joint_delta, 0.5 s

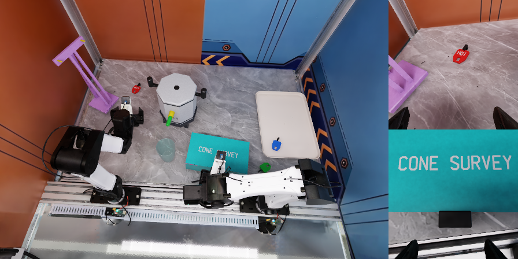R joints 93 82 57 -71 34 103, 80 -92 119, 57 -5 -82, -12 -99 -2, 69. L joints -6 91 20 48 -17 4, 379 314 82, 91 21 -36, 15 -97 -17, 92. Camera -141 -9 913, 46 1 -89, 6 -100 2

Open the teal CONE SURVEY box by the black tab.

R459496441592505439499
